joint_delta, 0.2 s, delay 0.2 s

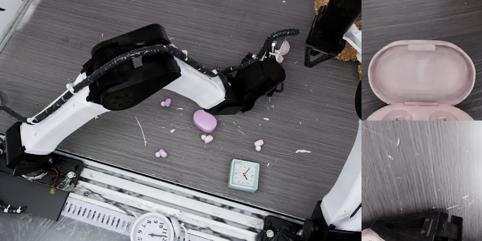R joints 11 121 112 -87 -4 109, 373 -222 126, -14 5 -99, -98 14 14, 34. L joints -58 143 88 27 -37 -18, 415 -147 15, 88 -26 -39, -28 -96 0, 56. Camera -96 -56 703, 38 11 -92, 28 -96 0

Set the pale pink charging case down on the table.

R500500500500500500499 L500500500497500500465
